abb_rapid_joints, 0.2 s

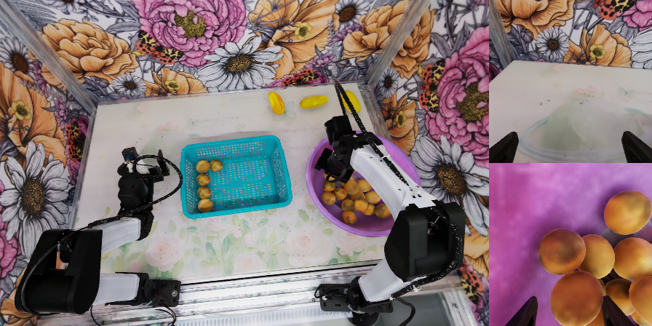R joints 10 105 78 -55 6 40, 365 -257 79, 16 -8 -98, -50 -87 -1, 59. L joints 0 90 20 56 -13 -4, 392 340 116, 95 22 -23, 23 -97 1, 93. Camera 45 4 822, 42 2 -91, 2 -100 -1
T_ROB_R: MoveAbsJ [10.3,104.7,78.0,-55.2,5.9,39.8], vmax, fine, tool0;
T_ROB_R: g_MoveTo 58.5;
T_ROB_L: MoveAbsJ [0.2,90.0,20.2,56.2,-13.5,-3.9], vmax, fine, tool0;
T_ROB_L: g_MoveTo 93.0;

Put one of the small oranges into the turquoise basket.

T_ROB_R: MoveAbsJ [9.7,104.8,76.6,-53.6,5.8,39.1], vmax, fine, tool0;
T_ROB_R: g_MoveTo 57.7;
